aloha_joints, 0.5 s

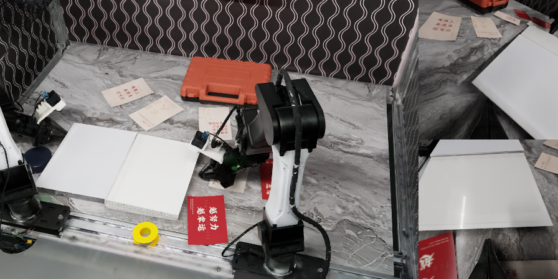R joints 24 96 32 -2 -43 -55, 218 -80 24, -1 75 -66, 100 0 -2, 0. L joints 37 109 44 -36 55 88, 269 335 24, 41 -72 -57, -77 -60 20, 0. Camera -569 -286 938, 70 17 -70, 23 -97 0
[0.644, 1.895, 0.774, -0.628, 0.956, 1.544, 0.00, 0.425, 1.675, 0.567, -0.038, -0.758, -0.965, 0.00]

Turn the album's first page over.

[0.640, 1.892, 0.765, -0.619, 0.963, 1.544, 0.00, 0.456, 1.690, 0.573, -0.003, -0.753, -0.939, 0.01]
